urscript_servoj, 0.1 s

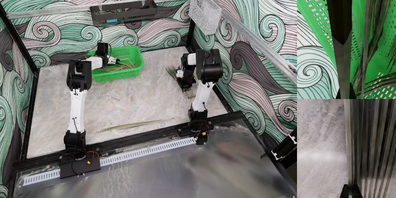R joints -10 92 51 -47 -1 -14, 260 -341 30, 5 2 -100, 9 -100 -1, 6. L joints -22 136 105 -1 -25 99, 620 124 111, 87 10 -48, -48 35 -80, 2. Camera -509 94 929, 63 -17 -75, -26 -97 0
servoj([-0.1682, 1.6107, 0.8905, -0.8182, -0.0248, -0.2486]) # right
rq_move(238) # right
servoj([-0.3807, 2.3738, 1.8275, -0.0222, -0.4358, 1.7270]) # left
rq_move(249) # left

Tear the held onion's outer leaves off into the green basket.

servoj([-0.1695, 1.6131, 0.8639, -0.8254, -0.0114, -0.2520]) # right
rq_move(244) # right
servoj([-0.3741, 2.3849, 1.8158, -0.0015, -0.4392, 1.7393]) # left
rq_move(252) # left
